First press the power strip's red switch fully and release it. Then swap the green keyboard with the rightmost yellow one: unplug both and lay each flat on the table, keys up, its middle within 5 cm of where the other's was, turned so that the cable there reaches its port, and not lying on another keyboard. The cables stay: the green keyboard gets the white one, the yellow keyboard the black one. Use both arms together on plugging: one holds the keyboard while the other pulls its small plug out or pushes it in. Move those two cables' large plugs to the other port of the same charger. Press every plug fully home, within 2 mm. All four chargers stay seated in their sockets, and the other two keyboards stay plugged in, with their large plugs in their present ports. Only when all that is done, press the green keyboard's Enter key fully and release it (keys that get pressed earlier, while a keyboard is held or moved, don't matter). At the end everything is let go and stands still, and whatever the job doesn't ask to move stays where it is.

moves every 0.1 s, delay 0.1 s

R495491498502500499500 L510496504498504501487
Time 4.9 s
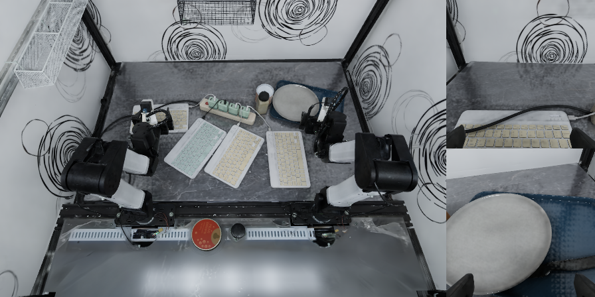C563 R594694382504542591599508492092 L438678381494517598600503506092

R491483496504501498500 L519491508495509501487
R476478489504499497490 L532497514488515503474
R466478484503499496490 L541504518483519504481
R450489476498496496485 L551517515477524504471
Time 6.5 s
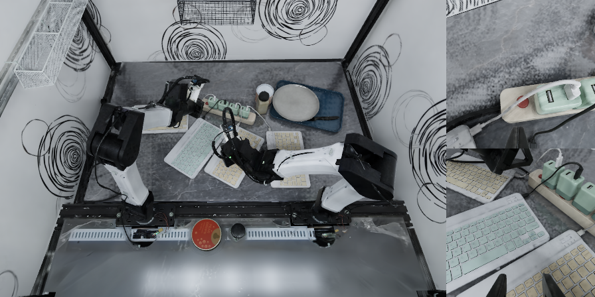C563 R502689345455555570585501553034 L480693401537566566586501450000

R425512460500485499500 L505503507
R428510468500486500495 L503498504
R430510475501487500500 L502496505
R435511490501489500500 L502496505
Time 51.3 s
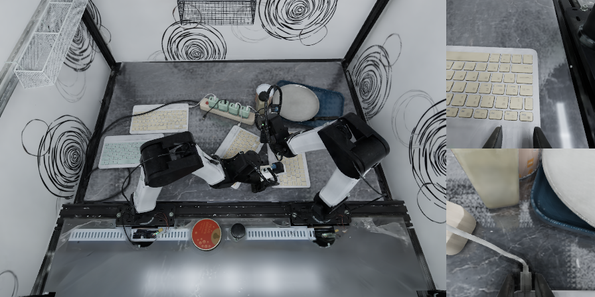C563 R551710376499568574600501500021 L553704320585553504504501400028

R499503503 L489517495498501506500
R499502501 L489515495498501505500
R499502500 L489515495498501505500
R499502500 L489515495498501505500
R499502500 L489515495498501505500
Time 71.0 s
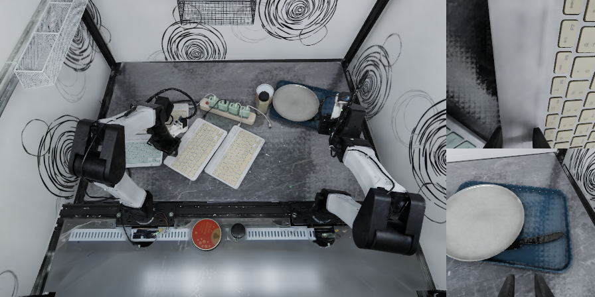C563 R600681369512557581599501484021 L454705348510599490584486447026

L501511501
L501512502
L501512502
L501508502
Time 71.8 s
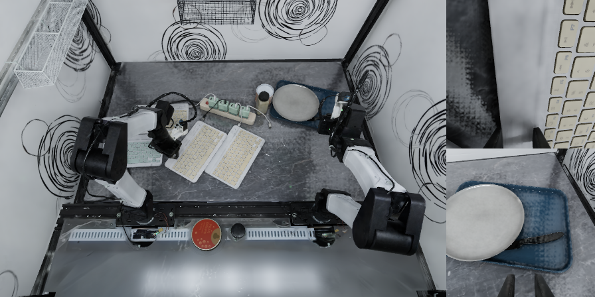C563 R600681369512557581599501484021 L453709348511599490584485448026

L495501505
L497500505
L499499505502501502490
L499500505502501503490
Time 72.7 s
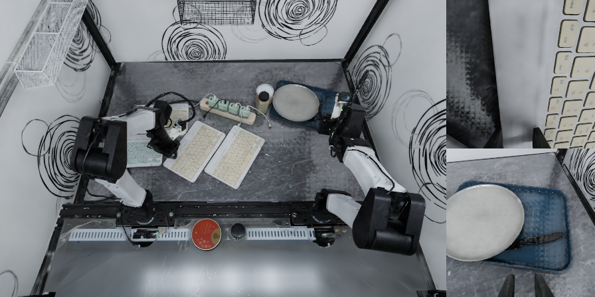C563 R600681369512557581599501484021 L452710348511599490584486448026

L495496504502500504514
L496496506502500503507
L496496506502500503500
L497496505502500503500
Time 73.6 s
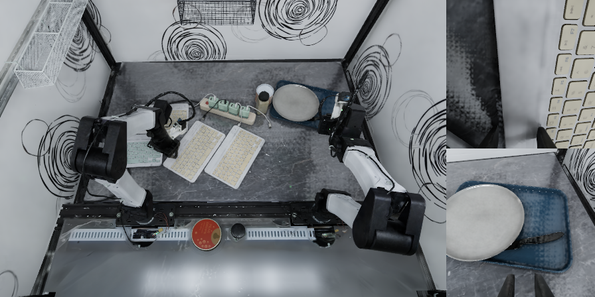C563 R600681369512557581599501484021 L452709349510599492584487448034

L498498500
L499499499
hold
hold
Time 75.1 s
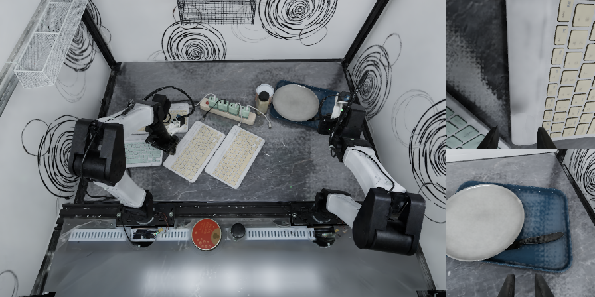C563 R600681369513557581599500484021 L451702350507599491585489448034

R484493494503512494500 L516453543515507484495
R472492492504513494500 L521459542516513477495
R458493491505513497500 L523468540520521470491
R453494490506514499500 L525471546526527466493
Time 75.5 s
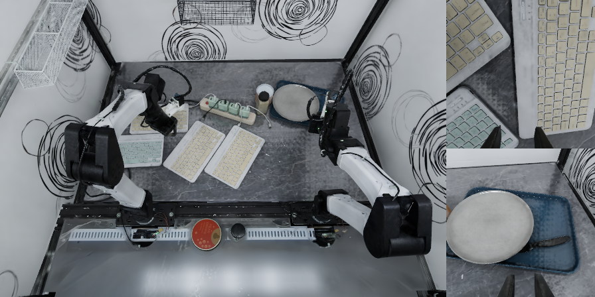C563 R590678370517552583598496482021 L455686363520598505580486442028

R448492491506513500495 L526473547528531464489
R446491493506513501495 L526472547530532463493
R445491494507513502495 L524474548531533464490
R445492493506512503500 L523475547533532464493
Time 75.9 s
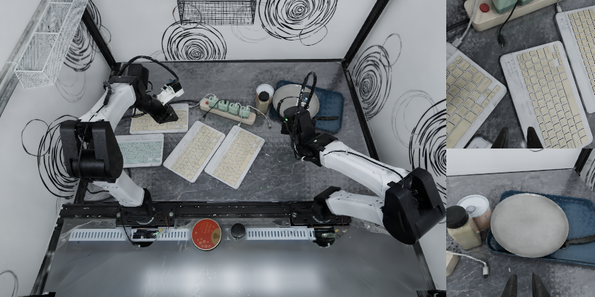C563 R565676369517548586598497483016 L460678375552584517559479422016

R447496493506512502500 L520475558540532468493
R449497494506512501500 L518474567547531472500
R453501496507512499500 L520483560542526477500
R456504497507512498500 L521493547534522481500
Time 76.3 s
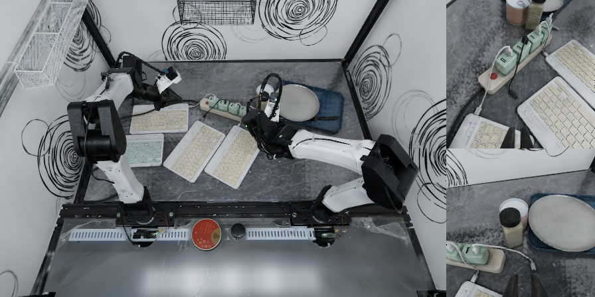C563 R541674369517544588598502479014 L465672392578559521531494405005

R460506499509512496500 L525505533523516487494
R461506501510511495500 L529512527517512490494
R462506502510511494500 L536517519509508493500
R462506503510510493500 L539519515503506494500
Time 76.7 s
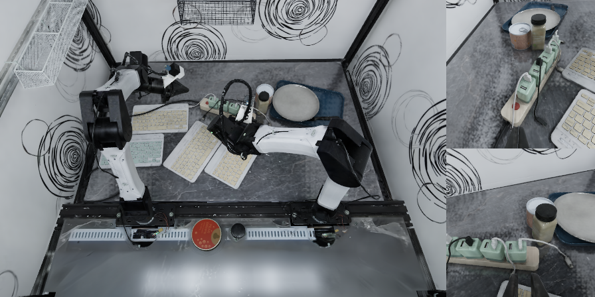C563 R521676371523539589596505473014 L471674402586547521517512402000

R462507503510510492500 L534523506493503494500
R463509502510510491500 L528529498485501495500
R461510507512509499500 L516524497487500496500
R459509512515509506500 L508518499491499497500
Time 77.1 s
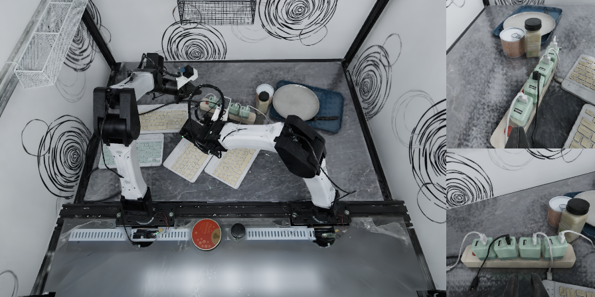C563 R502679375528531591594510467014 L482679402588546515513506401000

R476511515512507504500 L502512501496499497500
R489513517508506499500 L501511501498500498500
R508509520505505494500 L500512501
R514502527505504494500 L500512500
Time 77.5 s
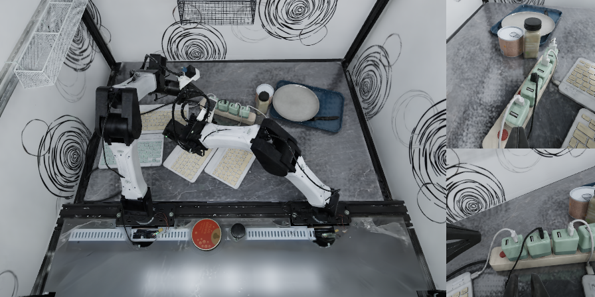C563 R491682380530526592591522464014 L483679402588546514515502401000

R528508527500503484500 L500511500
R537520521493502473500 L501509499
R529514509493501476500 L501505498
R515504501496500483500
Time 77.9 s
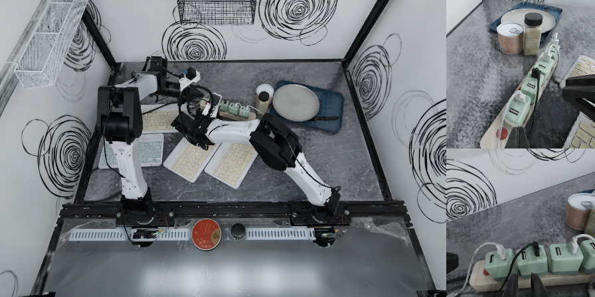C563 R498687389535524590591512461014 L483683402588546513514500401000

R507499497498500490500 L501498499
R505500494499500492500 L501498500
R506500494499500493500
R506500494499500493500
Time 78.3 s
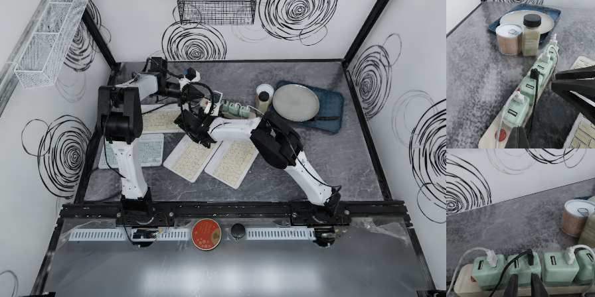C563 R500688390536524590592506461014 L484682402589545513514500401000

R506500494500500494500
R504497496500501496500
R503494498
R502493499
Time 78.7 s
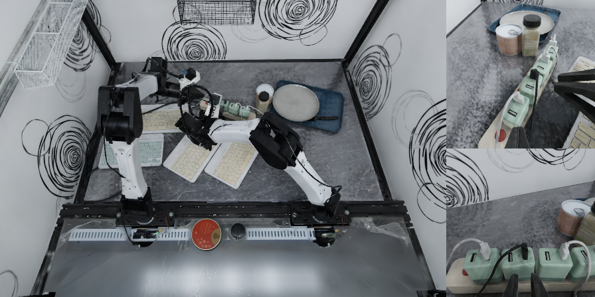C563 R501690389537523590592499462014 L484682402589544512514500401000

R500493501
R499493501502500502500
R498493501502500503500
R498495501
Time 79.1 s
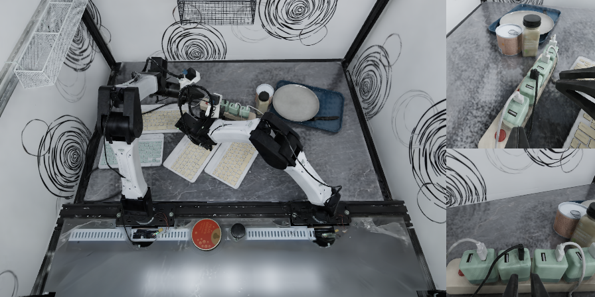C563 R502689389538523590592498461014 L484682402589544512514500401000

R499498501
hold
R499502501
R500502500
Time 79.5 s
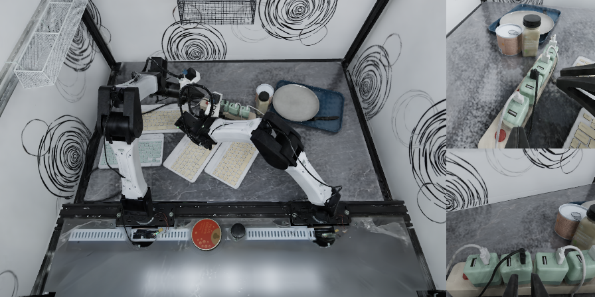C563 R501687389538522590592501461014 L484682402589544512514500401000

R500502500
R501503500
R501503500
R501503500
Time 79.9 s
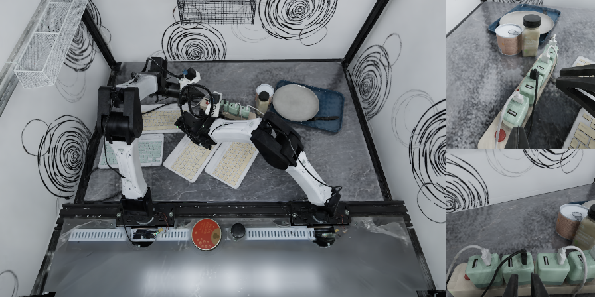C563 R501687389538522590592502461014 L484682402589544512514500401000

R501503499
R501503499
R501503499
R496487510506496510500 L507502507504500499500
R491471521514493522500 L515504514508500499500
R496482523509490515500 L519510513507500499500
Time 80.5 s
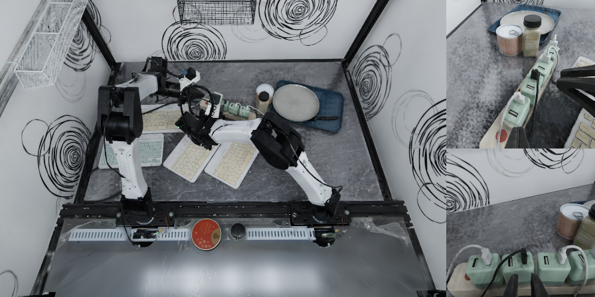C563 R501687389536521591593503463014 L484682403589544513514501401000

R499494525503489506500 L523515508503499499500
R503508520497490496500 L515518502498499500500
R503518515493491491500 L507521497494498501500
R500516512493493493500 L500519497494497503500
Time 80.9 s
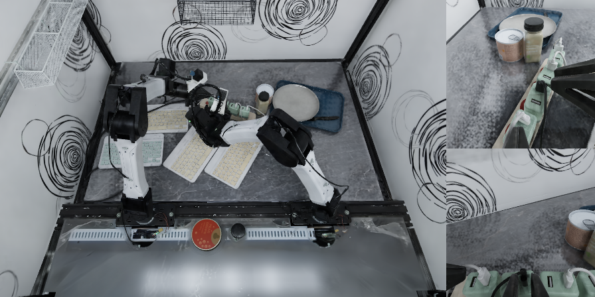C563 R504686394530520593595507468014 L491685404590542512512504401000

R498514511494494494500 L497517497495497503500
R498512508495496497500 L497513498497497503500
R497511506497497499500 L497511498497497503500
R497511505497497500500 L498511497497498502500
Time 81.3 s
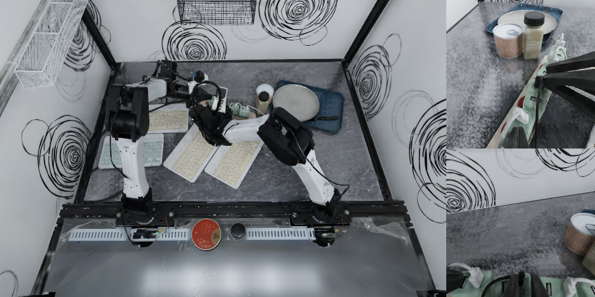C563 R505688396528522594596500471014 L491688404589543512513501401000

R497511505498497500500 L498510498498498502500
R497511504498498500485 L498509498498498502500
R497510504498498501485 L498509498498498502500
R498511504 L498507499
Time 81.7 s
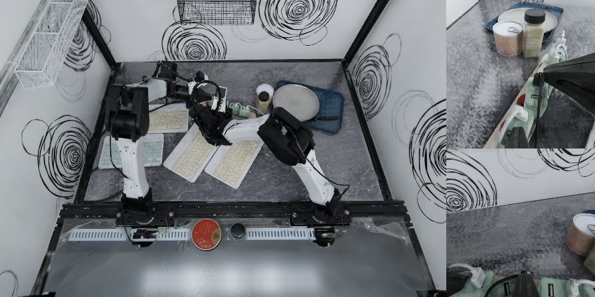C563 R505688396527522594596500472001 L491689404589544512513499401000

R499511503 L499504500
R498510502 L499504499
R499510501 L499504499
R499510500498499498500 L498504499
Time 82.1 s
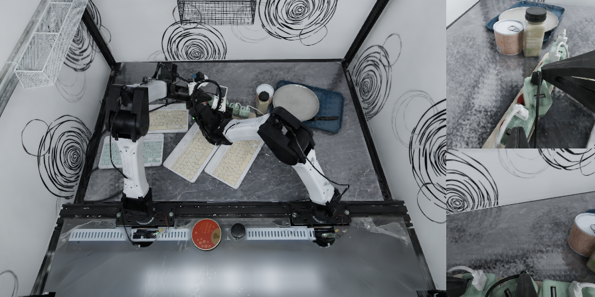C563 R505688397526522594596502473000 L491689404589544512514500401000

R500509500498499498500 L498504499
R501509499498499497500 L498504499
R501509499497500497500 L499504498
R501509498497500497500 L499504498
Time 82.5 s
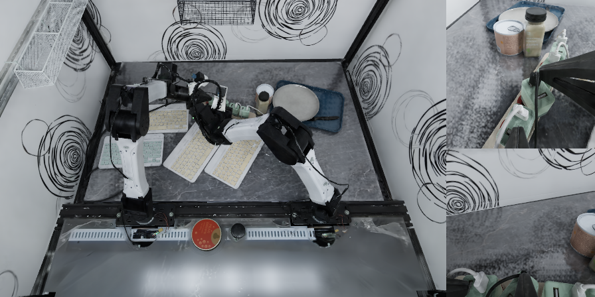C563 R504688397526522594596503473000 L491689404589544512514500401000

R502508498497500497500 L499503498
R502508498498500497500 L499503499
R502508498498500498500 L499503499
R502507498498500498500 L499502499
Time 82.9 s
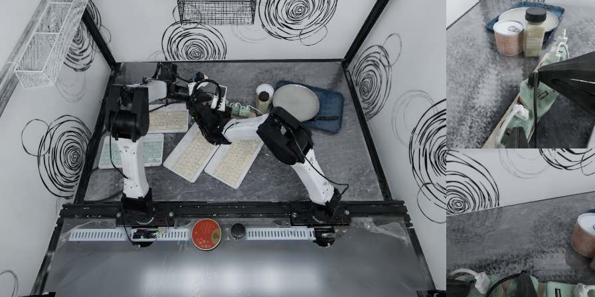C563 R504688398526522594596503473000 L491689404589543513514500401000

R502507498498500498500 L499502499
R502507498498499498500 L499503499
R502507498498499497500 L499502499
R502507498498499497500 L499502499
R502507498498499497500 L499502499
R502507498498500498500 L499502499
R502507498498500498500 L499502499
R502507498498499497500 L499502499
R502509497498499497514 L500502499
R502512496498499497508 L500502499
R502513497498499498510 L500502499
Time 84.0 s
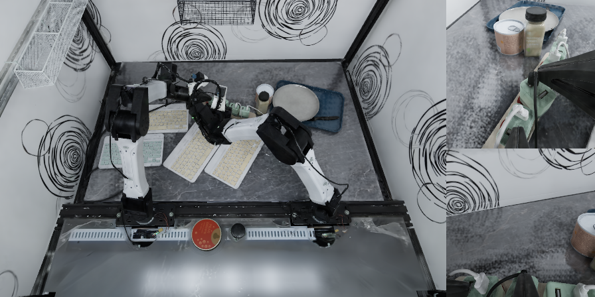C563 R504690397525523594596502473006 L491689404589544513514500401000

R501504499 L499502499
R502501499 L499502500
R502501499
R502501499
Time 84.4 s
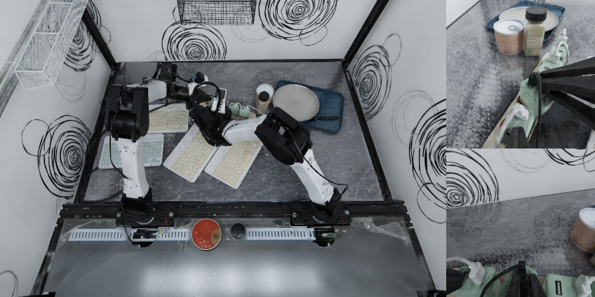C563 R504691397525524594597500474011 L491689404589544513514500401000

R502502499 L500502499
R502502499
R502502499
hold
L500502499
L500502499
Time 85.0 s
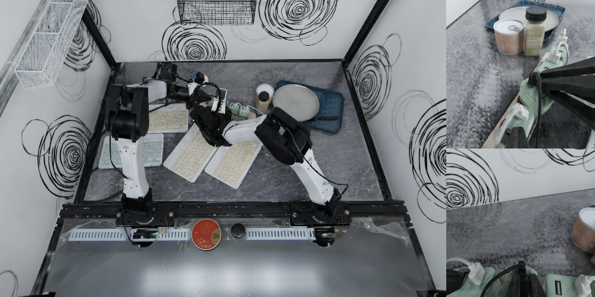C563 R504691397525523594596502474011 L491689404589544513514500401000

hold
L500502500
L500502500
L500502500
R500499500 L500502500
R498498500 L499502500
R499498503 L499502500
R500497506 L500502500
R500497508
R501497510 L500502499
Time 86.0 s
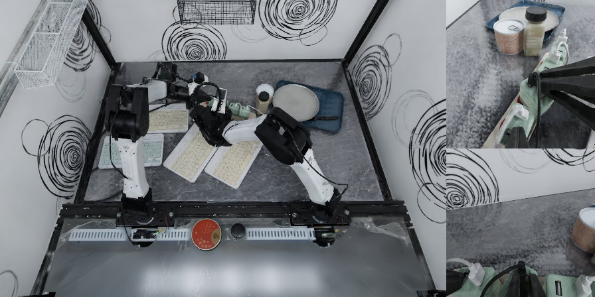C563 R504691397525523594596502474011 L491689404589544513514500401000

R501497509 L500502500
R501498508
R501498508
R501498507
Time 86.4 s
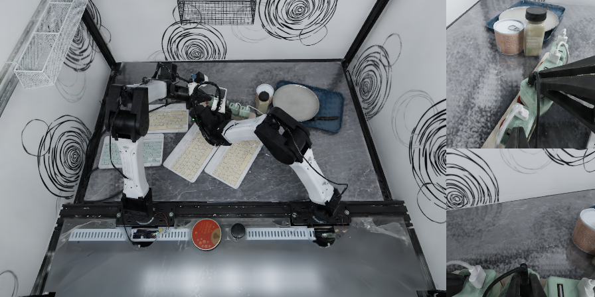C563 R504691398525523594596501474011 L491689404589544513514500401000

R501498507500500499488 L499502500
R502498507500500499488
R502498506499500499494 L500502500
R502499506500501500494 L500502499
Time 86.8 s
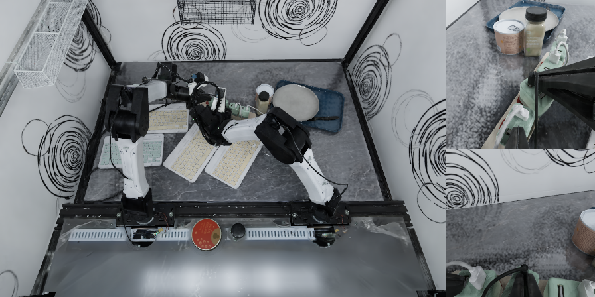C563 R504691398525523594597500474006 L491689404589544513514500401000

R502498506500501500494
R502498506 L500502500
R502498506 L500502499
R502498506 L500502499
R502498506 L500502500
R502498506
R502498506
R502498506
R502498506
R502498506 L500502500
R502498506
R502498506
R502498506 L500502500
R502498506
R502498506 L500502500
R502498506
R502496506500501501514
R502495506500501501507
R502495507500501501505
R501495507
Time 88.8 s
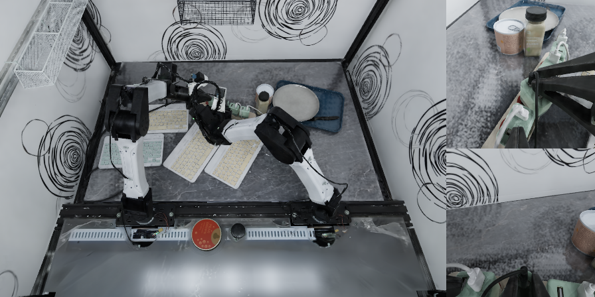C563 R504691398525523594597500474014 L491689404589544513514500401000

R502495507 L500502500
R502495508
R503495507 L500502500
R503495507
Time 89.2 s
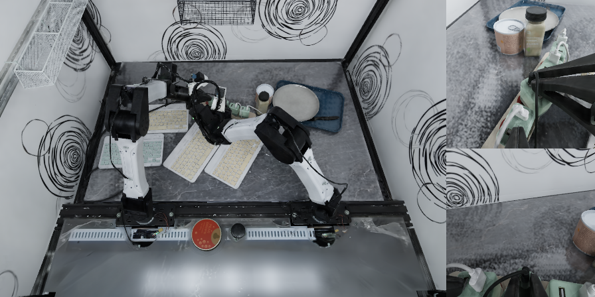C563 R504691399525524594597500474013 L491689404589544513514500401000

R503495507
R502495506 L500502500
R502496506
R502496504
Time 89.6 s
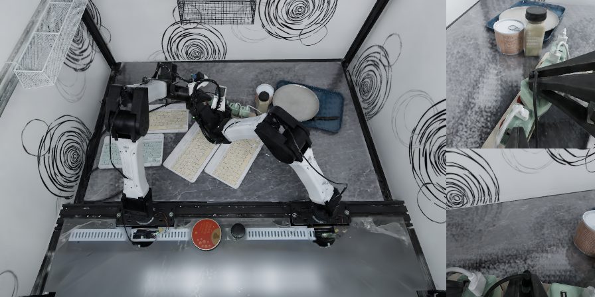C563 R504691399525524594597500474013 L491689404589544513514500401000

R502497503 L500502500
R502497502 L500502500
R501497502 L499502500
R501497502 L500502500
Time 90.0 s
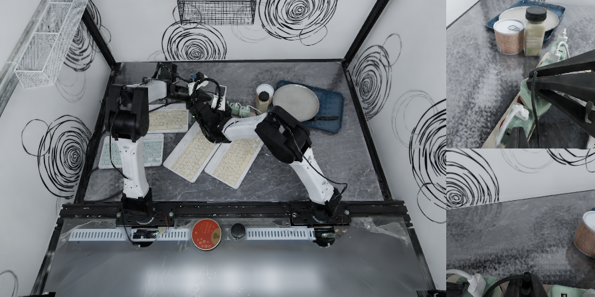C563 R504691400525525594597500474013 L491689404589544513514500401000

R501497501
R501497501
R501498501 L500502500
R501498501 L499502500
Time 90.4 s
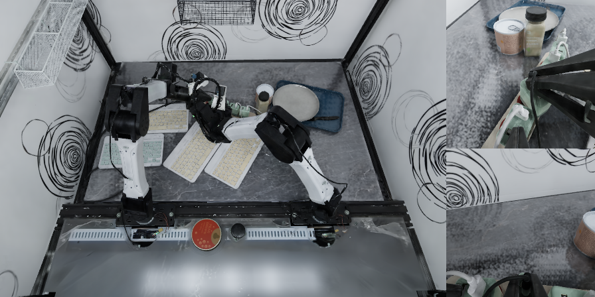C563 R504691400525525594597500474013 L491689404589544513514500401000

R501498500
R501498500 L500502500
R501498501
R501498500 L500502499
R501498500
R501498500 L500502499
R501498500 L500502499
R501499500501500500487 L500502499
R501499500501500500487 L500502500
R500500499500500500494 L500502500
R499500499500500501494
